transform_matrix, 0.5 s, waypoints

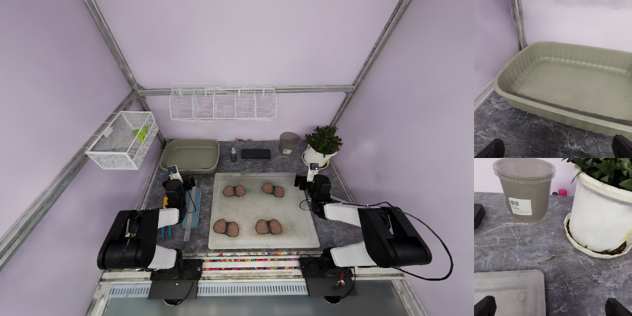R 393 -315 101, 91 -14 -39, -12 -99 8, 89. L 388 351 117, 92 26 -28, 28 -96 3, 89. Camera -52 57 795, 63 0 -77, -1 -100 -1
right matrix: 0.396 -0.119 0.911 0.393 0.027 -0.990 -0.141 -0.315 0.918 0.080 -0.388 0.101; gripper: 0.089
left matrix: 0.264 0.284 0.922 0.388 0.107 -0.958 0.265 0.351 0.958 0.029 -0.284 0.117; gripper: 0.089

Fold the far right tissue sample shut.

right matrix: 0.518 -0.024 0.855 0.382 -0.002 -1.000 -0.027 -0.298 0.856 0.012 -0.517 0.107; gripper: 0.008
left matrix: 0.328 0.023 0.944 0.385 -0.031 -0.999 0.035 0.302 0.944 -0.040 -0.327 0.118; gripper: 0.060
